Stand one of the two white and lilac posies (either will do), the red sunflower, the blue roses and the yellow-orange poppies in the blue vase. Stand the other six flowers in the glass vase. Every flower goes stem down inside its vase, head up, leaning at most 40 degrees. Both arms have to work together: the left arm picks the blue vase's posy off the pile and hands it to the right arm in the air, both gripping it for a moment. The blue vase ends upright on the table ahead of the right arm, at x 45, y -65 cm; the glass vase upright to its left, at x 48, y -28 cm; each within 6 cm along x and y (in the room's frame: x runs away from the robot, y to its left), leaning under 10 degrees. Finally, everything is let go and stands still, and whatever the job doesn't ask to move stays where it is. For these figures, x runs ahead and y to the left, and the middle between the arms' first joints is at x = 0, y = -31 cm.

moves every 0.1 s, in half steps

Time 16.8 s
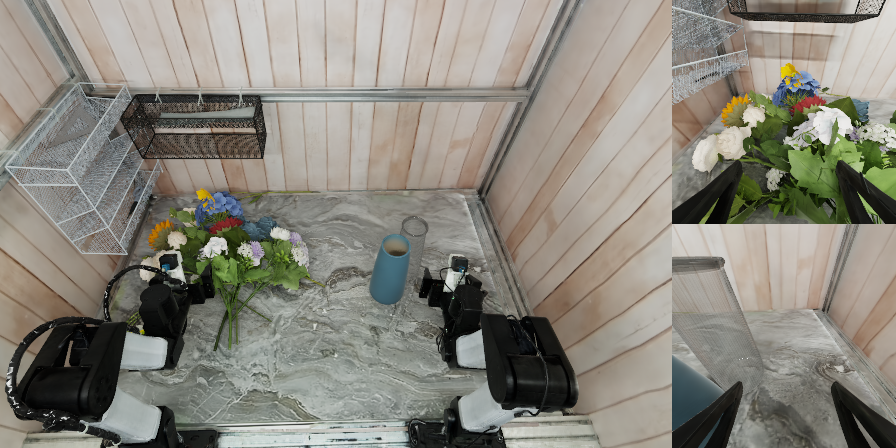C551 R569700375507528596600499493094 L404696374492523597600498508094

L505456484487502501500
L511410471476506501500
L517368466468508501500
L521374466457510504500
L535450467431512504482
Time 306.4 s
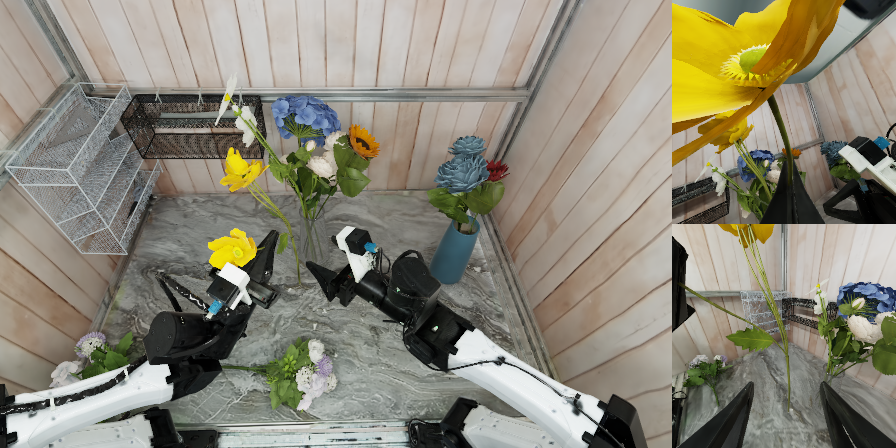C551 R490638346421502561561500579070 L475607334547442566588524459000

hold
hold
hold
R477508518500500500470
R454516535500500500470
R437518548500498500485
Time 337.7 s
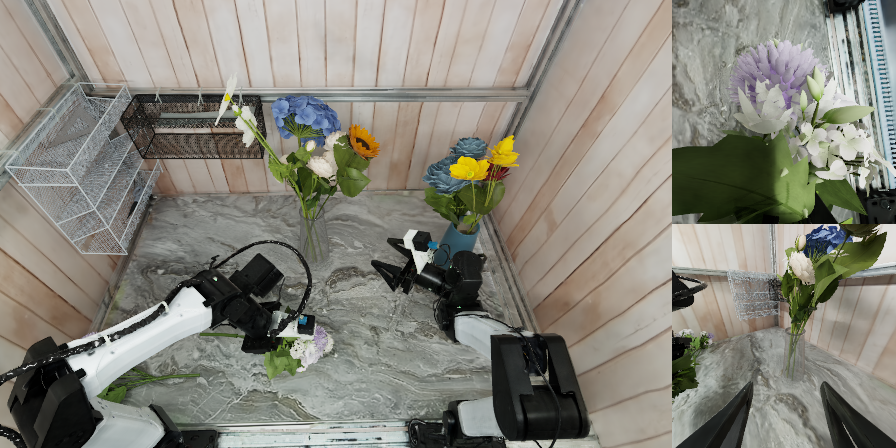C551 R523669368416501555555502584071 L472693322543590495489500401012

L506492501
hold
hold
hold
hold
L499454513509492489490
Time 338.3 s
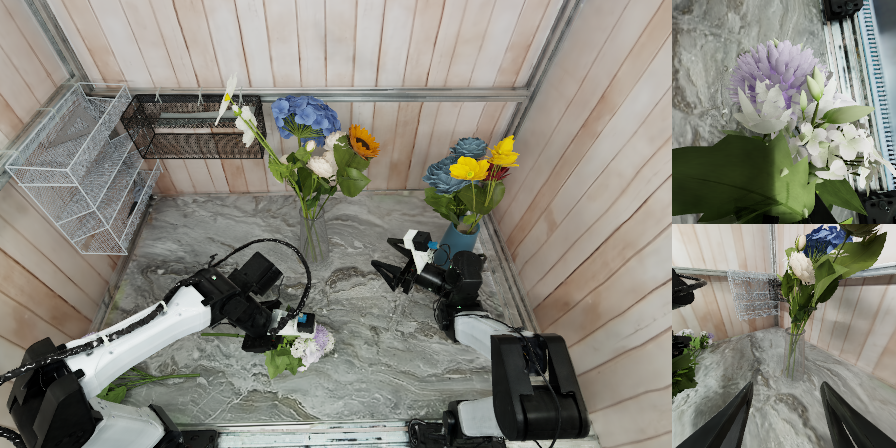C551 R523669368416501555555502584071 L472692322544590494489499401012

L496406526517486477490
L494364536521480466490
L494346536523478463490
L493356533521480463490
L494370532518480464490
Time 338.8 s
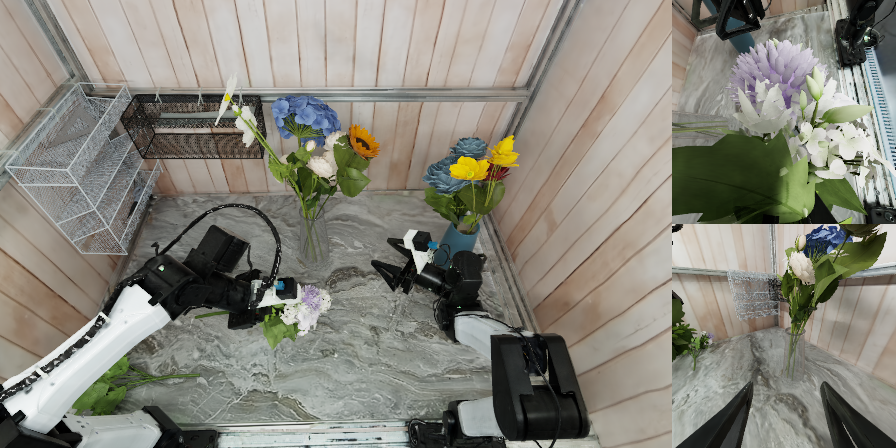C551 R523669368416501555555502584071 L471665330562577516504517402012

L496376537516478463490
L500374542518478460490
L503372549522478457490
L506372555526478455490
L510378560529476454490
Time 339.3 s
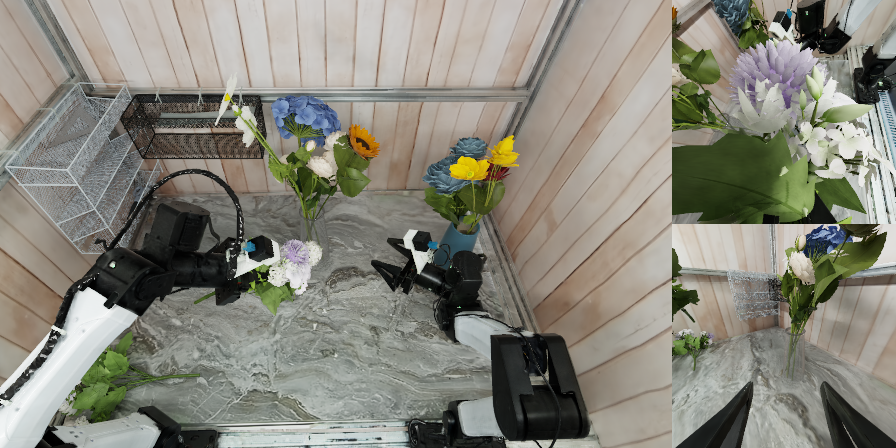C551 R523669368416501555555502584071 L469643338574558533524524406012

L510380563532476452490
L511386568535476451490
L509392572536474450490
L510408575535474451490
L508420578535472451490
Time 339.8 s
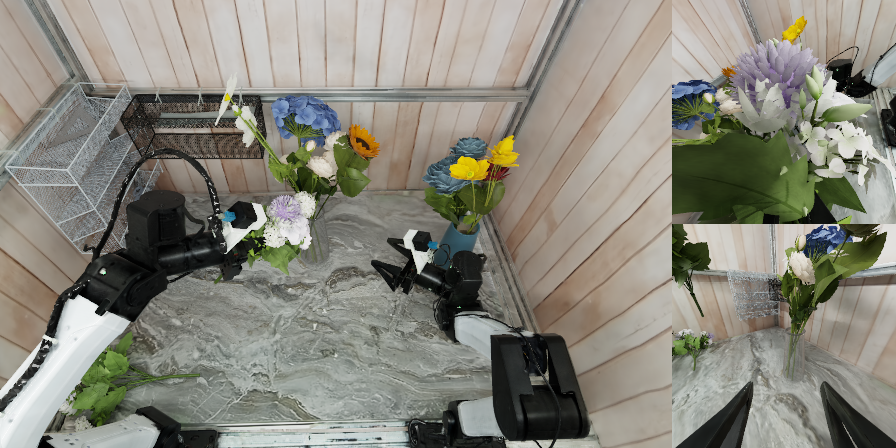C551 R523669368416501555555502584071 L471627348580532550543528414012

L506422584538468451490
L503422586539466449490
L503420586543464447490
L504422588543466447490
L506432589541464446490
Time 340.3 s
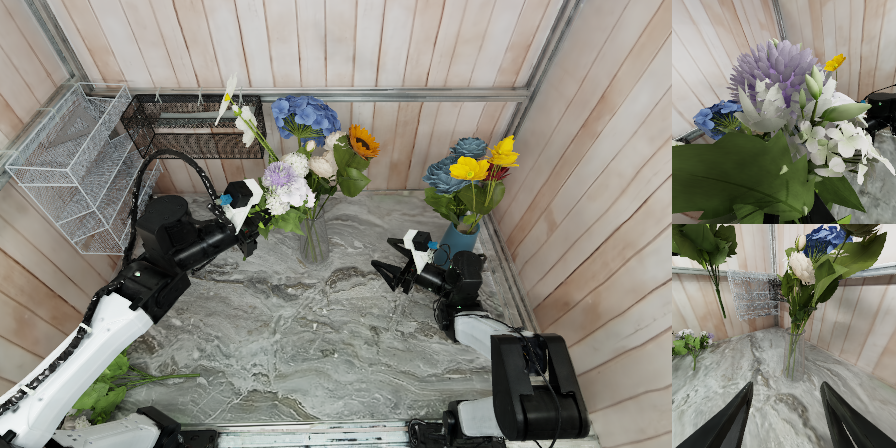C551 R523669368416501555555502584071 L473621363575503566563528428012

L505434586541464446490
L504438580542464444490
L500440575543464442490
L498448567542466444490
L496454556540468447490
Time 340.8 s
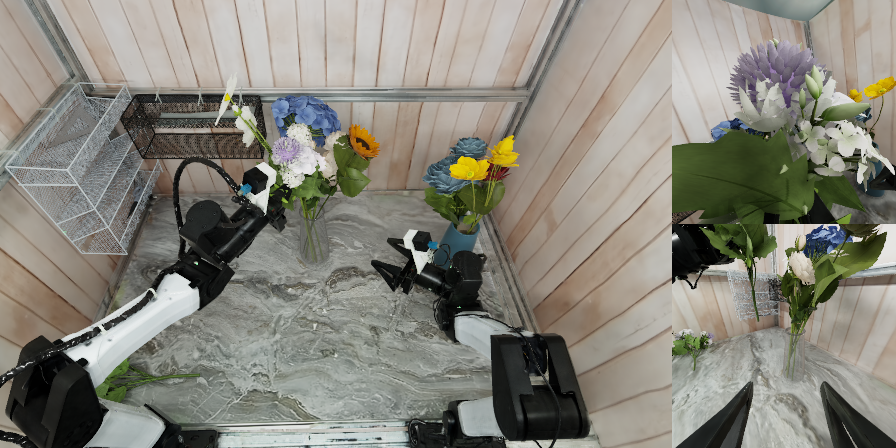C551 R523669368416501555555502584071 L478619380561475575579521443012

L491456541535472451490
L481452519529478461490
L480448509527480465490
L481444504528482466490
L487454509525484468490
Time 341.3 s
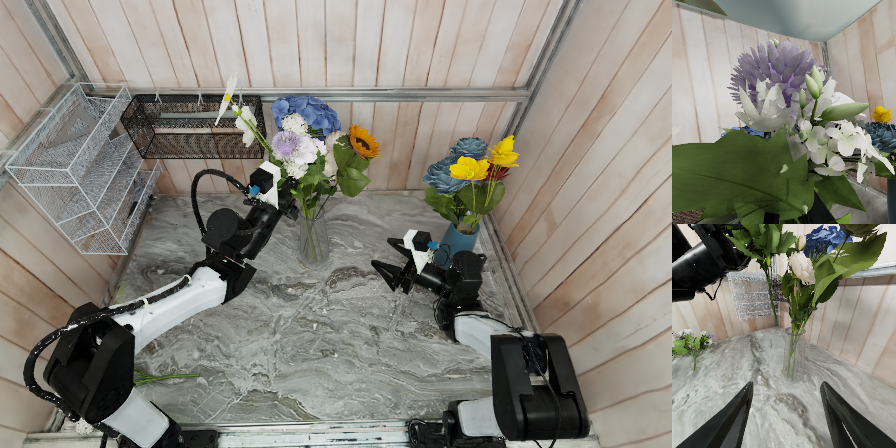C551 R523669368416501555555502584071 L479618386549460577587515452012

L490470513520486472490
L489474510518486476490
L490472508518488476490
L491472506518488476490
L491474504515488476490
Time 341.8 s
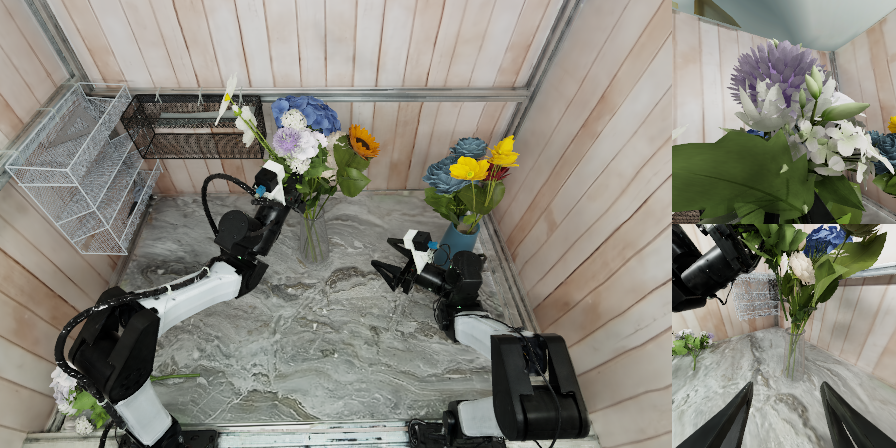C551 R523669368416501555555502584071 L480618390542451577590511458012

L489478498512490481490
L487478494510492485490
L488478493508494486490
L490480494508494486490
L490482494507494488490
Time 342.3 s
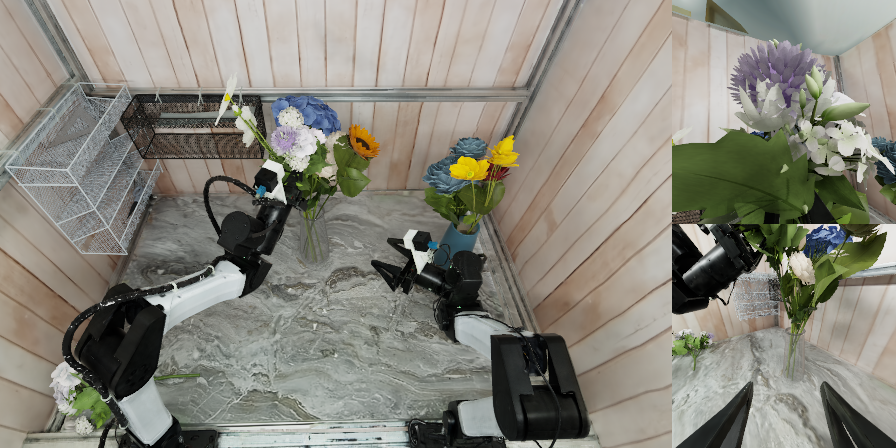C551 R523669368416501555555502584071 L479616390538448577592508461012

L492486495506496490490
L495494497504498493490
L497498498
hold
hold
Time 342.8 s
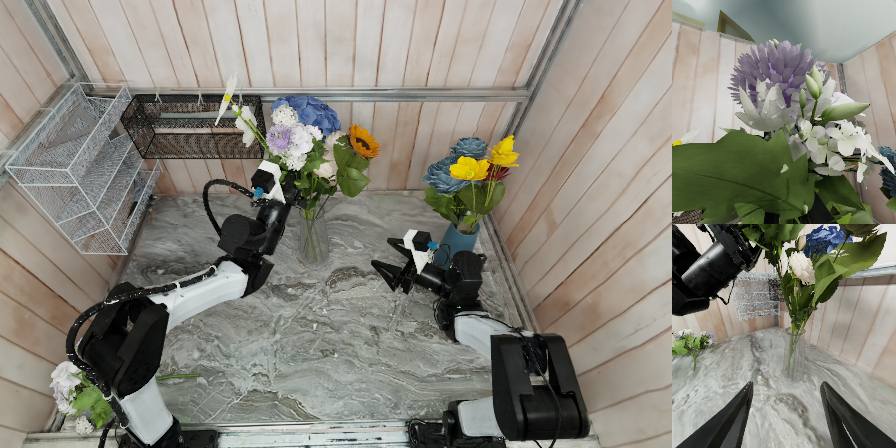C551 R523669368416501555555502584071 L478615390534444576593505462012

hold
L503504502
L503504502
L502504501
L502504501
L502504501
L502504501
L503526499497502501507
L504550498
L504570500496502500500
L507586504493502500500
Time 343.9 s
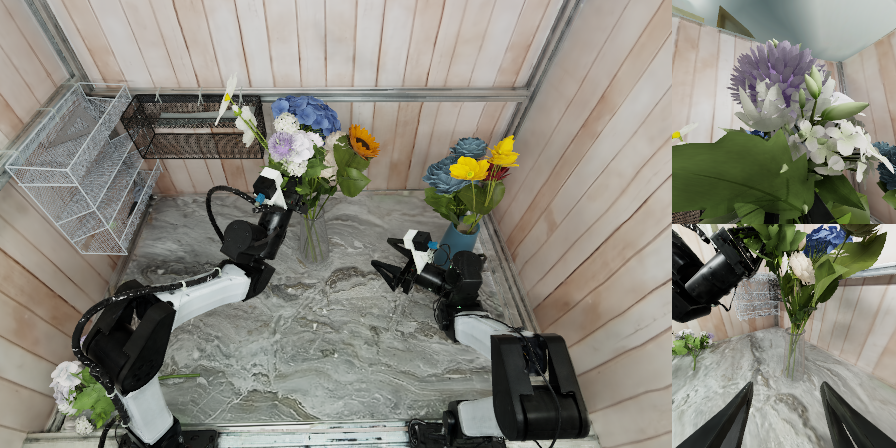C551 R523669368416501555555502584071 L479621390535445576592505461012

L507582511493502500500
L503572514
L501564517496500500500
L501564522492498502500
L500564523489498503500
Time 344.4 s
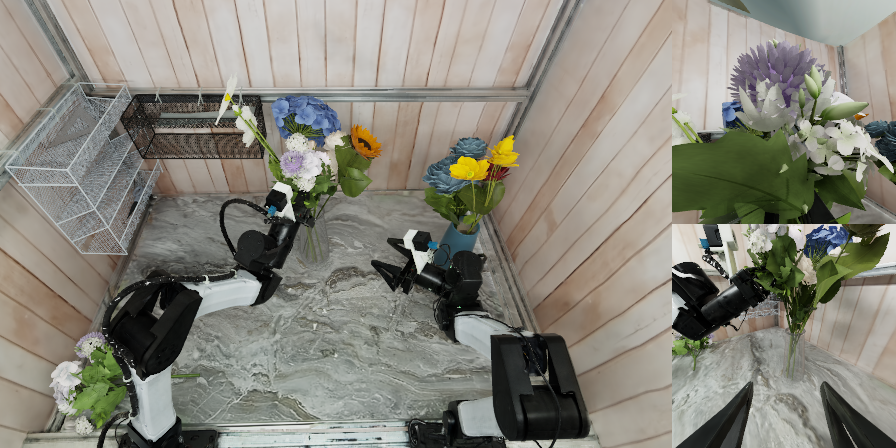C551 R523669368416501555555502584071 L482634394536450578592504460012

L500566526489498503500
L500572531486498503500
L499578532486498503500
L497584538482498506500
L499600544478496510500
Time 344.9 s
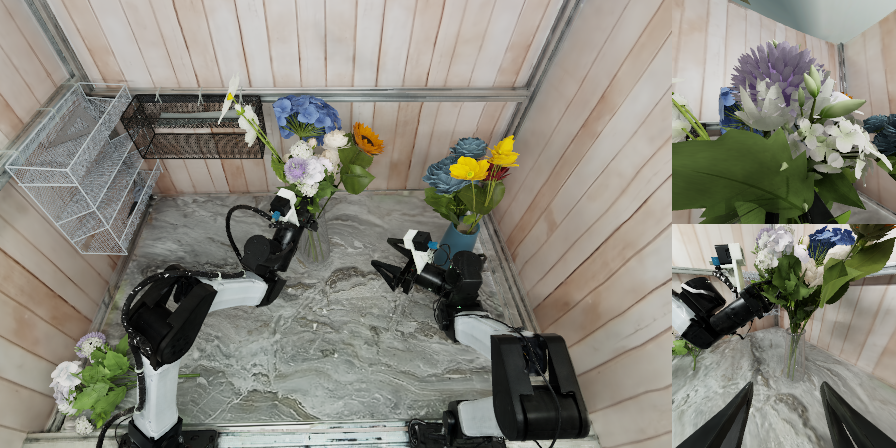C551 R523669368416501555555502584071 L483640396537450578591502459012

L497598543476494511500
L493598541475494513500
L489570529483494508500
L485550524490494505500
L484540518492494505500
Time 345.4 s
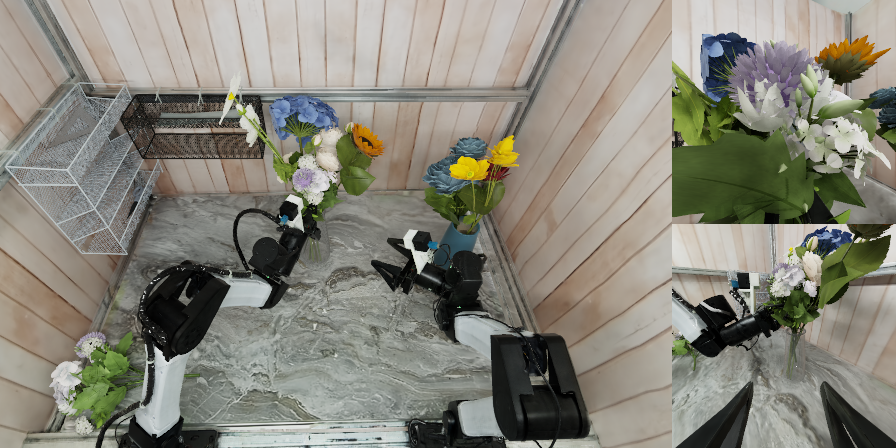C551 R523669368416501555555502584071 L485655401539460583591502458012

L484536518492494505500
L485528517495494504500
L485528517495494504500
L485532517495494504500
L485528517495494504500
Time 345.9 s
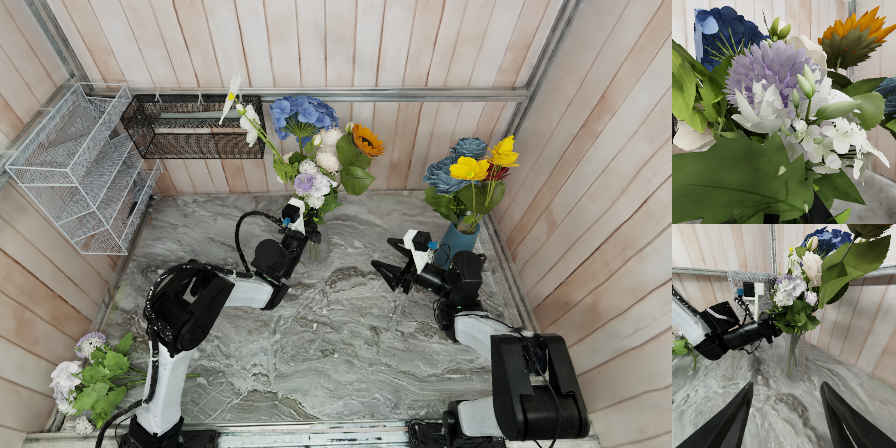C551 R523669368416501555555502584071 L485661402540464585591502458011

L483524515496494502500
L484518514498494503500
L484514514499494502500
L484510511
L484506511
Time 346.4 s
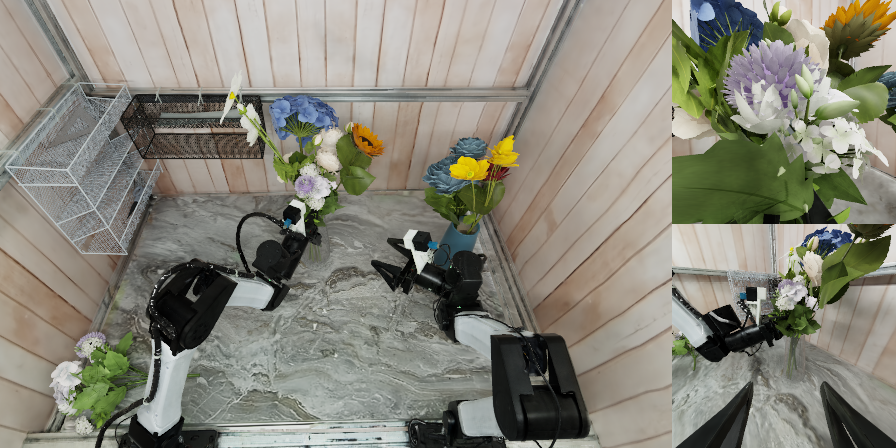C551 R523669368416501555555502584071 L485663403540466585591502458011

L484504511
L484504511
L482504510
L485504509
L486502508
L491502504
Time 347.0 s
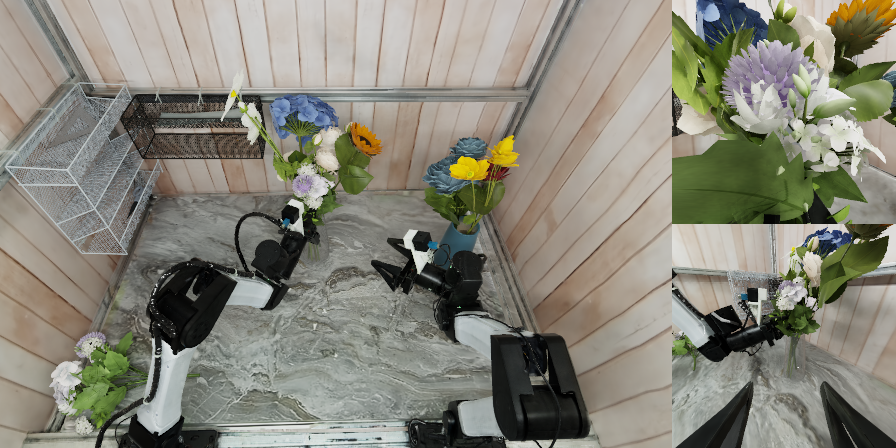C551 R523669368416501555555502584071 L484663404539466586591502459011

L496500502
hold
hold
hold
L492500497499498502540
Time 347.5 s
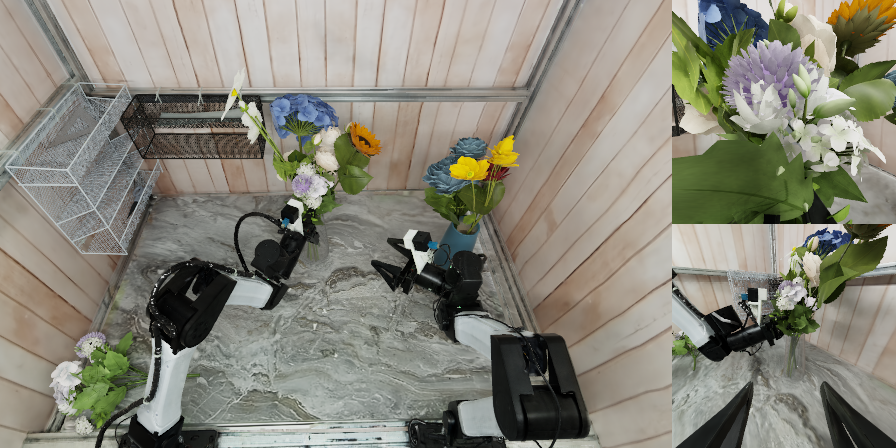C551 R523669368416501555555502584071 L483663404538466586592502460020

L486500496500500500540
L490500494500502500540
L499500490500504500540
L506502487498504499535
L510502485498506499515
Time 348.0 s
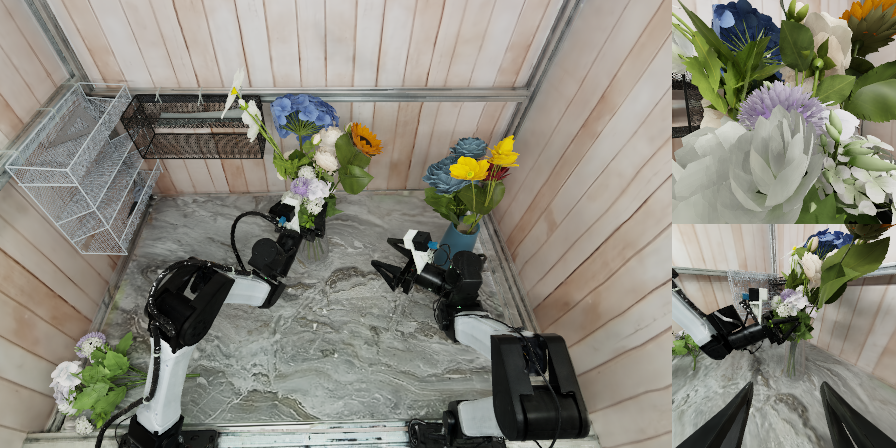C551 R523669368416501555555502584071 L480663406536465587593503463091

L510502485498506499500
L510502485498506499500
L511498486498506499500
L509492489501506498500
L505504489496506500500
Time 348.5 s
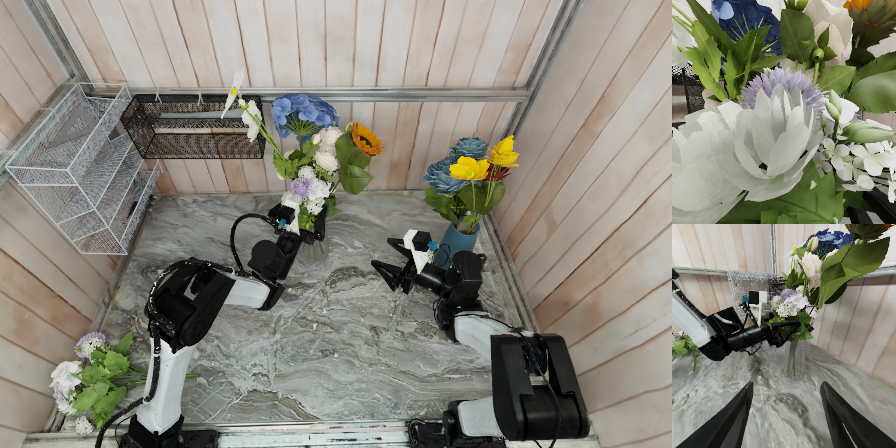C551 R523669368416501555555502584071 L480666405536467587593503463093

L502522485490506501500
L500534481485504502500
L499536483485504502500
L500530481485504502500
L498530480483502504500
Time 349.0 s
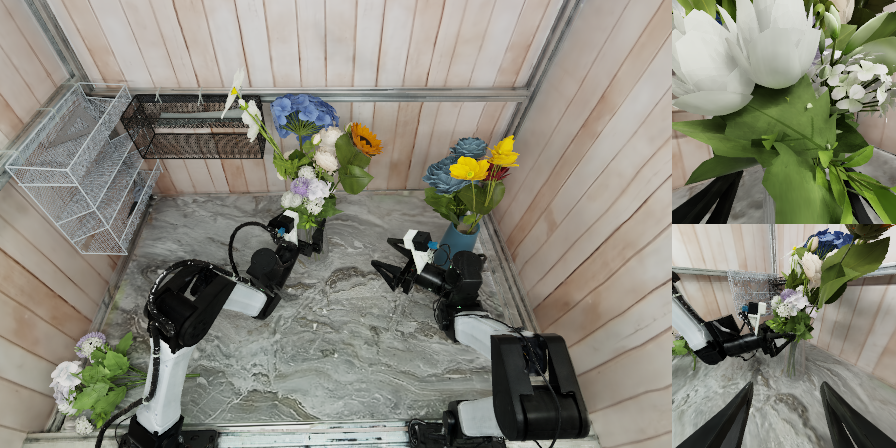C551 R523669368416501555555502584071 L479676402538477590592502461093

L486518458486502503500
L478504437490502501500
L480488450
L479474447
L473470441503498495500
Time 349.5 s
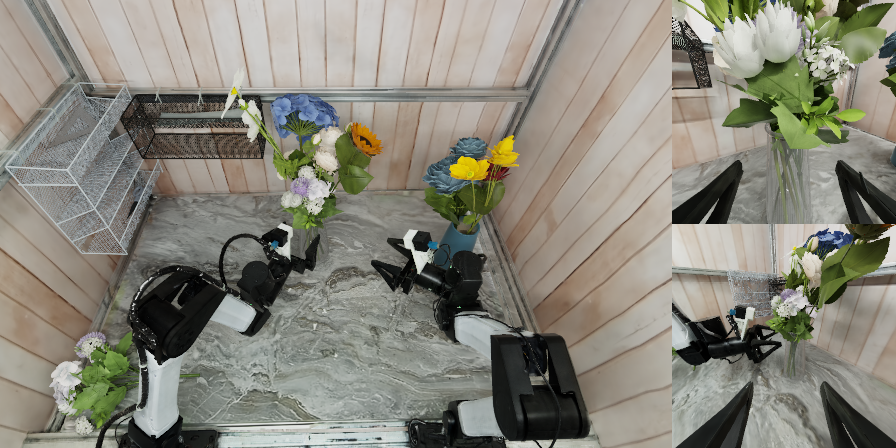C551 R523669368416501555555502584071 L475680391540486590591502459093

L476478447
L473472445499494497500
L467470447496492495500
L456478442482484498500
L455482451471478501500
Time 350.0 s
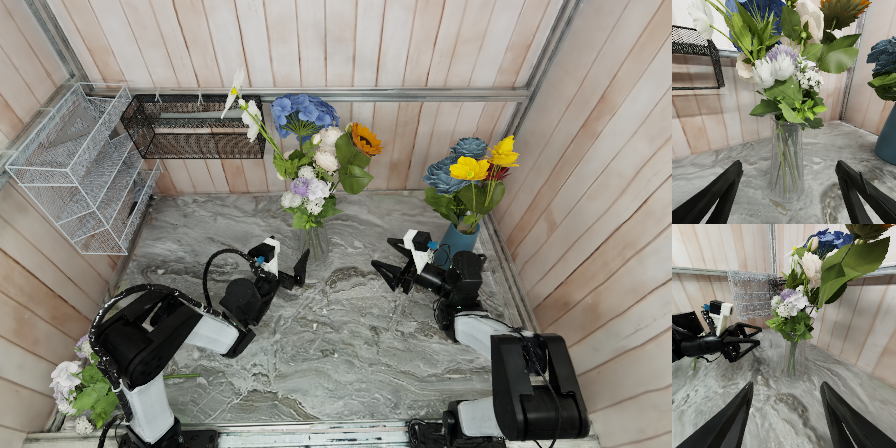C551 R523669368416501555555502584071 L469675378538489592592500462093

L453494461460472503500
L448514465449468506500
L445540468441466511500
L441558466434464515500
L441558466433464517500
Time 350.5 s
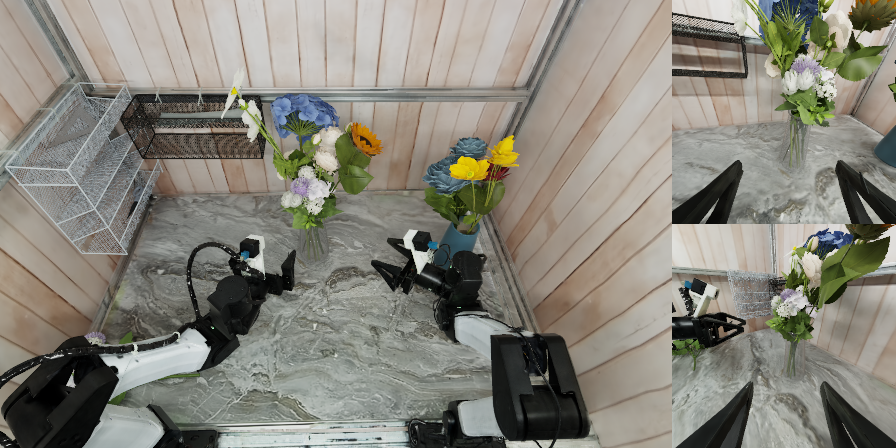C551 R523669368416501555555502584071 L462669370525507596597492475093

L441546463434464515500
L438536459437464515500
L435536453437464515500
L431538448438464516500
L430536442438462516500
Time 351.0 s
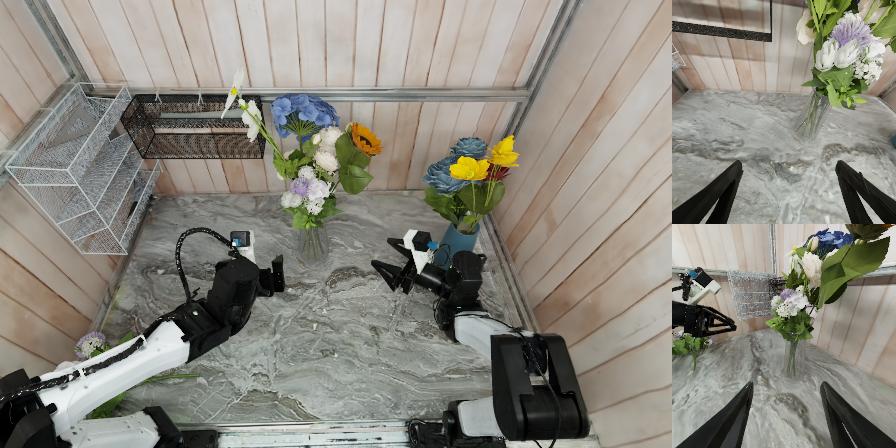C551 R523669368416501555555502584071 L454671363507542590599490497093

L425532439441462515500
L424526436445460513500
L424528436449458510500
L423530435453456508500
L424532436456452506495
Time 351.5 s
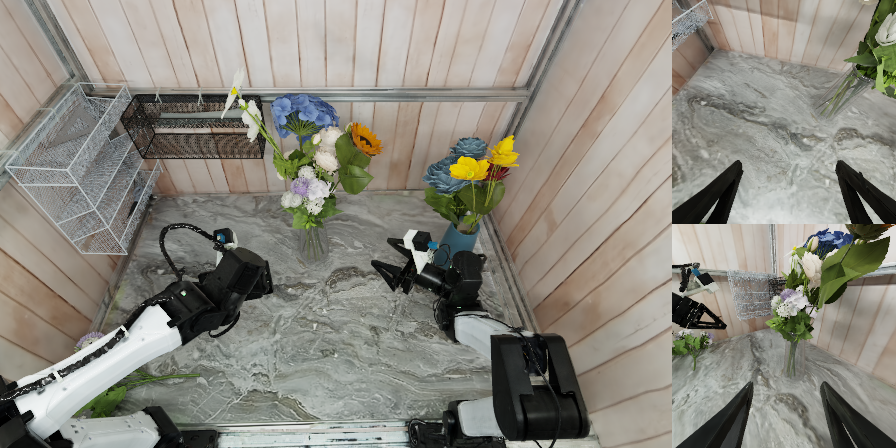C551 R523669368416501555555502584071 L446672354492566575597490520092

L424530436460450503495
L426526437465448499494
L425524439470446495494
L428522438472444492494
L430520438474444489494
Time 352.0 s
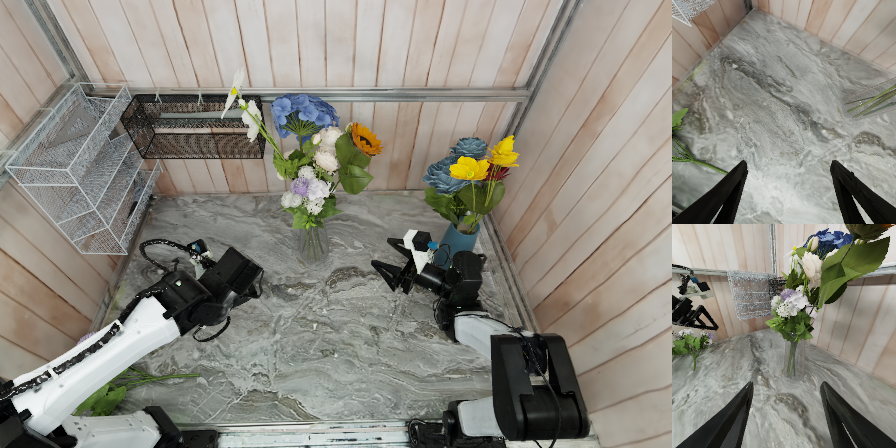C551 R523669368416501555555502584071 L436675345478578559586487549081

L432516439477444488494
L433514437477442488494
L434510435477444488494
L437506435478444486494
L436504432478444486494
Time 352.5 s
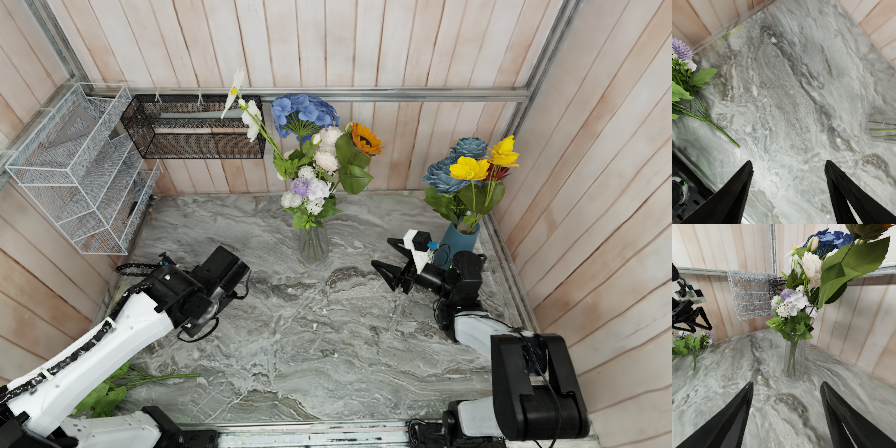C551 R523669368416501555555502584071 L428678339472585544566484573072

L439504431476444485494
L440506430475446487494
L441506428474446486494
L443508425474448486494
L444508423474448486494
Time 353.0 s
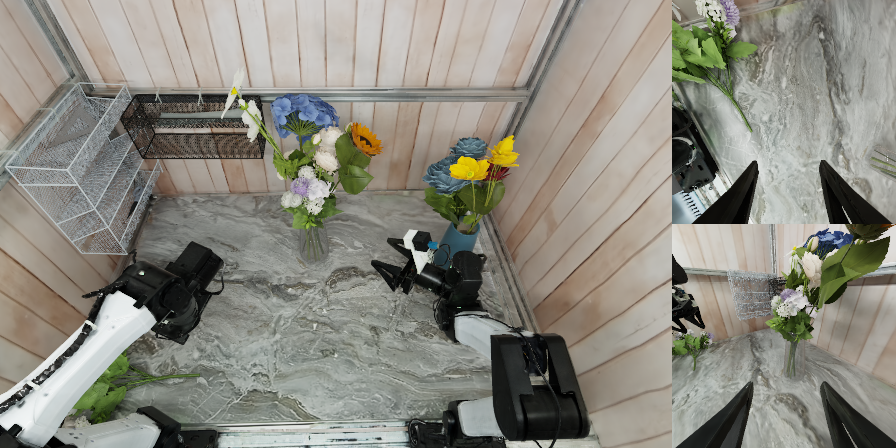C551 R523669368416501555555502584071 L418679331474593527532482593059

L446510421472450485494
L447514419469450485494
L452516418468454487494
L460518421467460489494
L468516426469468490494
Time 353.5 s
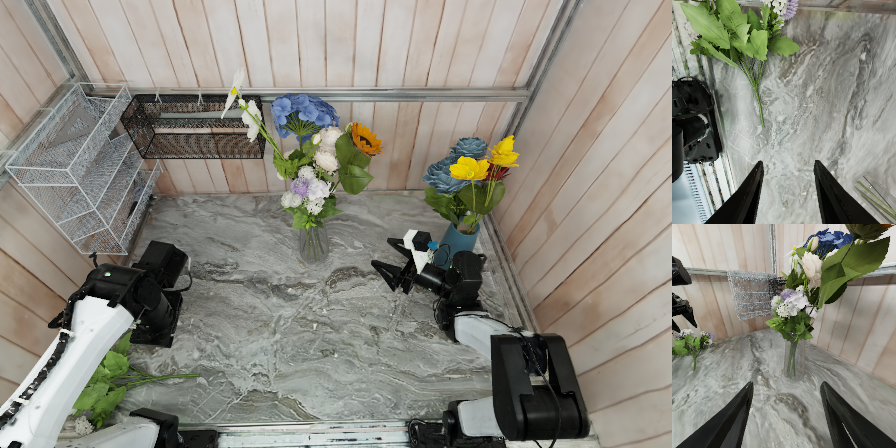C551 R523669368416501555555502584071 L409680324480597515500485599048

L478514437471478494494
L483512440473482495494
L485510441474484496494
L481510441474482496494
L482510439474484496494
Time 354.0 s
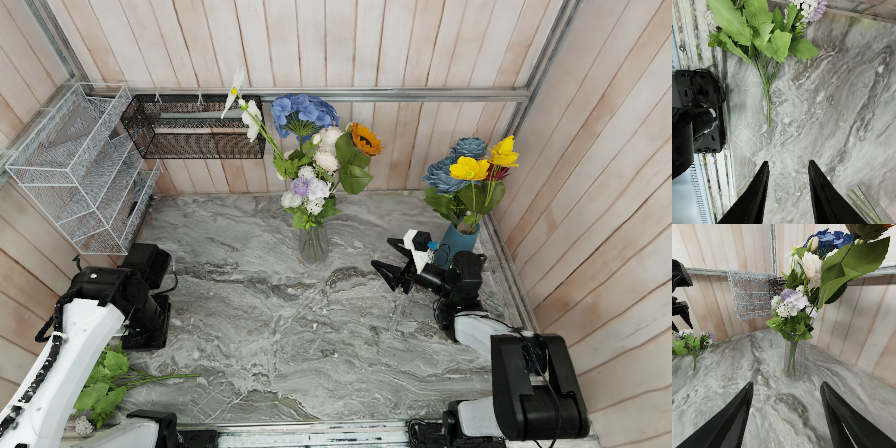C551 R523669368416501555555502584071 L406681321484598510488488599037

L483510440473484495494
L485510441473484495494
L490508444474488496500
L494508449475494499500
L497506451475498499500
